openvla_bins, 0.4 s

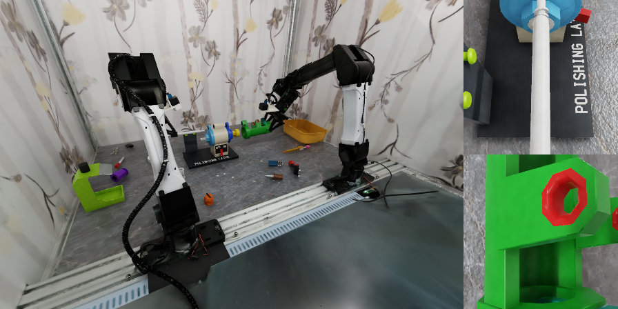R 182 -144 933, -50 75 44, -36 -64 68, 56. L -232 -88 743, 63 50 59, 41 44 -80, 19. Camera 430, 0 -88 -48

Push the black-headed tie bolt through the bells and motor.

123 129 125 126 126 126 41 128 128 128 128 128 129 0
